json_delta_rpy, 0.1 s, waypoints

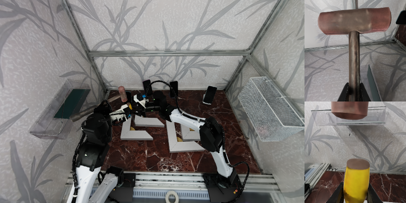R 333 228 283, -7 100 -6, 100 7 -4, 29. L 271 318 426, 97 23 -9, -10 4 -99, 15. Camera -89 80 892, 62 3 -79, 1 -100 -3

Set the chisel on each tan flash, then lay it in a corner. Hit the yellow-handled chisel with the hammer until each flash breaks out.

{"right": {"position": {"x": 21.8, "y": -77.1, "z": 7.0}, "rotation": {"roll": -7.3, "pitch": 12.9, "yaw": -16.3}, "grip": 0.11}, "left": {"position": {"x": -10.6, "y": -8.9, "z": -4.5}, "rotation": {"roll": -3.0, "pitch": 7.8, "yaw": -1.3}, "grip": 0.00}}
